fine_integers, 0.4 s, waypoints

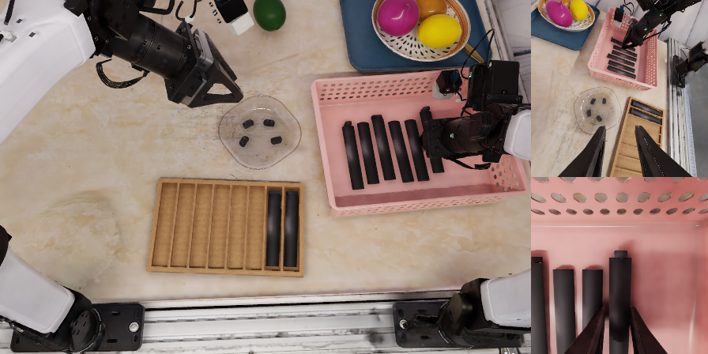R 334 -321 17, 37 3 -93, 9 -100 0, 28. L 322 57 219, -1 -73 -68, -92 -27 30, 33. Camera -5 16 710, 36 -2 -93, -1 -100 1
33352,-32064,1670,-30636,-1425,-5935,2829,32220,5738,21905,19962,-13101,5635,3287

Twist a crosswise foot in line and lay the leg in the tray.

33138,-32133,1741,-30734,-1354,-5800,0,32149,5742,21873,19938,-13149,5652,3324
